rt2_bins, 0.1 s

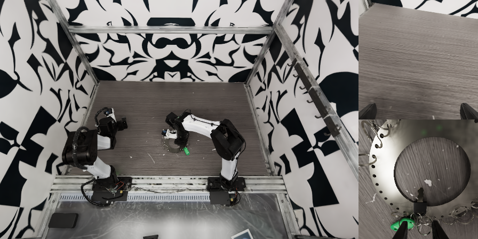R 222 -66 45, -2 -2 -100, 96 -27 -2, 28. L 374 338 59, 89 6 -44, 11 -99 9, 93. Camera -189 -33 964, 53 -2 -85, 0 -100 2

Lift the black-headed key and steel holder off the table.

0 128 128 126 128 128 127 180 128 128 128 128 128 128 0
